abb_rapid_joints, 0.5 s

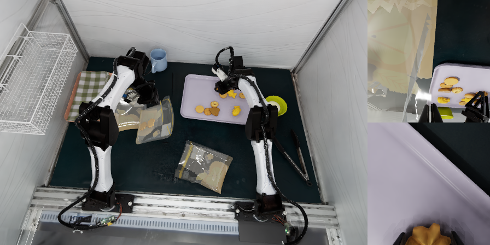R joints 10 155 141 -50 -15 -26, 598 -151 17, 38 34 -86, 64 -76 -2, 40. L joints -13 123 115 -79 26 -103, 400 144 143, -4 -44 -90, 100 0 -5, 2. Camera -117 14 961, 47 1 -88, 6 -100 2
T_ROB_R: MoveAbsJ [10.1,155.0,141.1,-49.7,-15.2,-26.0], vmax, fine, tool0;
T_ROB_R: g_MoveTo 40.4;
T_ROB_L: MoveAbsJ [-13.0,122.8,114.5,-78.7,26.0,-103.4], vmax, fine, tool0;
T_ROB_L: g_MoveTo 2.1;

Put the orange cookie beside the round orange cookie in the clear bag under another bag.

T_ROB_R: MoveAbsJ [9.9,158.2,153.2,-57.4,-15.0,-26.0], vmax, fine, tool0;
T_ROB_R: g_MoveTo 37.0;
T_ROB_L: g_MoveTo 0.0;
